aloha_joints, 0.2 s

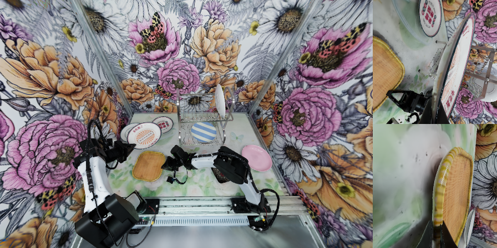R joints 59 128 74 13 -28 -103, 210 203 29, -6 82 -57, 11 58 81, 10. L joints 41 65 57 -60 57 -26, 257 344 232, 69 -51 -51, 44 -27 86, 6. Camera -65 57 796, 65 -1 -76, -1 -100 0
[0.722, 1.143, 0.989, -1.053, 0.989, -0.461, 0.06, 1.035, 2.229, 1.295, 0.230, -0.494, -1.799, 0.11]

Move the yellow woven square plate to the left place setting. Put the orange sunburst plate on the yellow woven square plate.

[0.722, 1.143, 0.989, -1.053, 0.989, -0.461, 0.00, 1.034, 2.226, 1.296, 0.223, -0.514, -1.794, 0.00]
